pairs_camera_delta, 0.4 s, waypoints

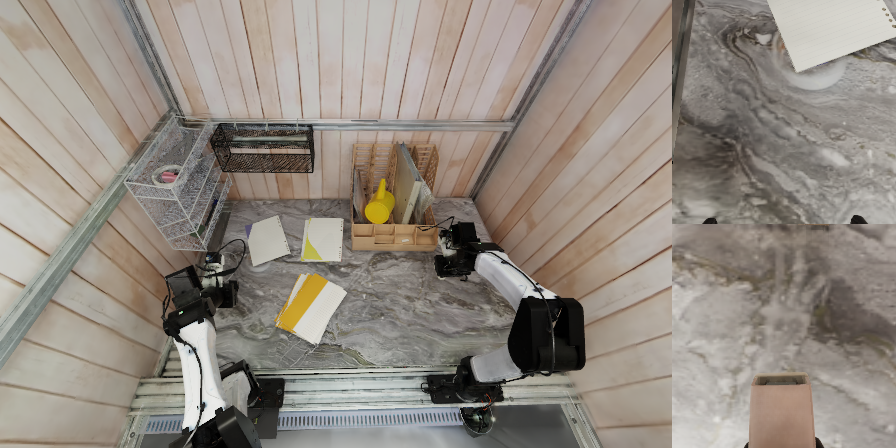R 357 154 903, -4 33 94, 100 -2 5, 23. L -323 182 786, -2 -8 100, 100 -2 2, 57. Camera 884, 1 -63 -77

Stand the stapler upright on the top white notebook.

R: position x=-169 y=+8 z=-34 rotation rx=+3.4 ry=-17.8 rz=-21.0 grip=-11 | L: position x=+0 y=+0 z=+0 rotation rx=+0.0 ry=-0.1 rz=+0.0 grip=+1
